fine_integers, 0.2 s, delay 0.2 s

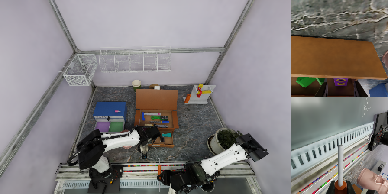R -47 -25 67, 6 70 -71, 4 71 70, 14. L 188 67 62, 39 1 -92, -3 100 -1, 35. Camera -115 52 888, 63 0 -77, -1 -100 -1
-4707,-2460,6692,959,28703,11774,1440,18779,6674,6211,-483,27380,16,3533

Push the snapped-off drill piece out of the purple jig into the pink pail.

-4703,-2471,6713,964,28704,11777,0,18845,6609,5723,-595,27411,-17,3500
